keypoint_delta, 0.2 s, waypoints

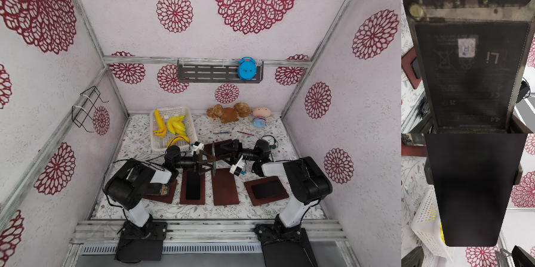R 121 684 450, -99 2 13, -1 -100 2, 91. L 67 679 384, 100 -1 -2, -1 -100 2, 73. Camera 876, 2 77 64, 100 -2 0

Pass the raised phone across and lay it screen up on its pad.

R495500498499503496501494497 L500500500501541499500459501
